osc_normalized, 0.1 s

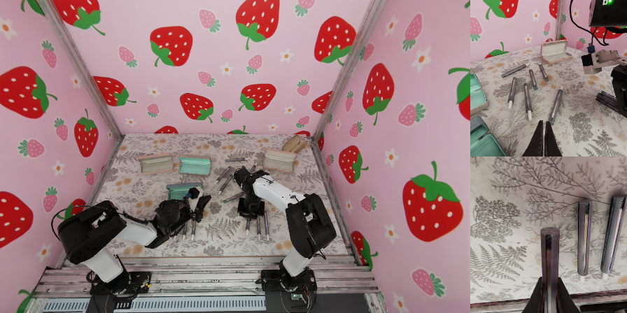R 219 -167 62, -10 3 -99, -19 -98 -1, 14. L 279 4 119, 68 -71 -17, -72 -69 1, 3. Camera -148 -78 893, 65 -3 -76, -2 -100 3

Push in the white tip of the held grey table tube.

[-0.003, -0.003, -0.030, 0.003, -0.006, 0.019, 1.00, -0.003, 0.002, 0.001, 0.000, 0.000, 0.000, 0.93]
